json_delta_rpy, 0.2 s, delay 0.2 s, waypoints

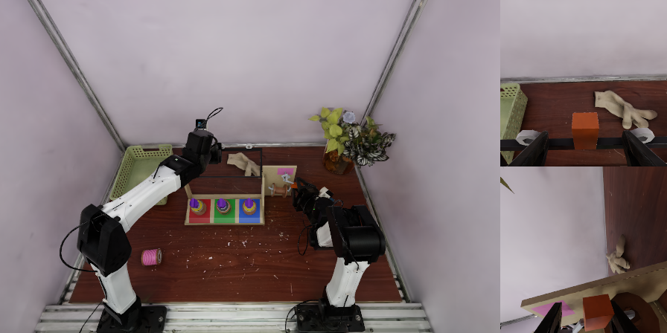R 429 -246 126, 95 29 -10, -16 19 -97, 43. L 499 90 265, 87 -2 -50, -2 -100 0, 69. Camera -112 -68 900, 63 0 -77, -1 -100 -1

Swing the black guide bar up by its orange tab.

{"right": {"position": {"x": -0.3, "y": -0.5, "z": -8.2}, "rotation": {"roll": 0.1, "pitch": 1.2, "yaw": -0.8}}, "left": {"position": {"x": -64.7, "y": 1.4, "z": 28.4}, "rotation": {"roll": -1.1, "pitch": -3.8, "yaw": -4.4}, "grip": 0.98}}
